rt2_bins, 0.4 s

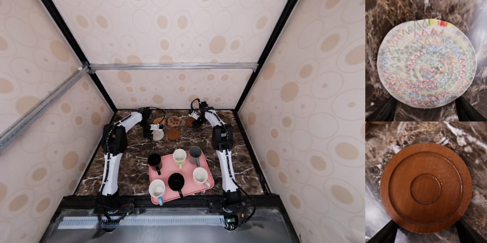R 562 -184 15, 27 28 -92, 75 -66 2, 81. L 458 180 16, -2 -17 -99, -99 -11 3, 78. Camera -61 -58 798, 64 -1 -77, -1 -100 0

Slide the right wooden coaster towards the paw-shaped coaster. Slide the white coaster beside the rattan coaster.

0 128 128 148 136 121 129 39 124 132 176 125 128 137 43
